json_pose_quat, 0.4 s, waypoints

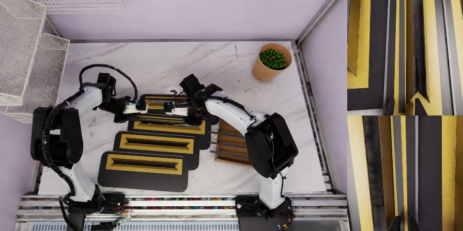R 332 -25 29, 2 27 -96, 100 -7 0, 11. L 337 179 25, -6 -61 -79, -100 6 3, 17. Camera 40 24 863, 34 0 -94, 2 -100 0
{"right": {"position": [0.332, -0.025, 0.029], "rotation": [0.095, -0.725, -0.675, -0.099], "gripper": 0.011}, "left": {"position": [0.337, 0.179, 0.025], "rotation": [0.243, 0.652, -0.687, 0.210], "gripper": 0.017}}

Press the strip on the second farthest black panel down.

{"right": {"position": [0.328, -0.029, 0.025], "rotation": [0.091, -0.727, -0.674, -0.092]}, "left": {"position": [0.340, 0.179, 0.025], "rotation": [0.233, 0.650, -0.690, 0.219], "gripper": 0.011}}
